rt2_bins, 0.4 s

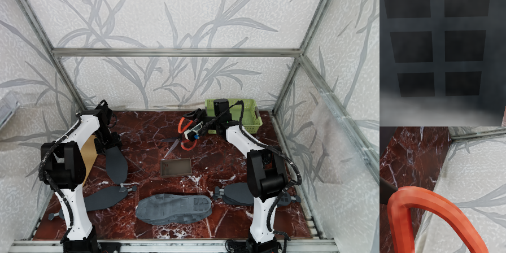R 481 -51 202, 38 86 -35, 30 25 92, 56. L 408 309 76, 0 0 -100, 43 -90 0, 65. Camera -124 -59 888, 64 0 -76, 0 -100 0

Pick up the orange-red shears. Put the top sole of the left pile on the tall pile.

0 132 147 99 139 87 159 213 133 123 126 128 128 174 190
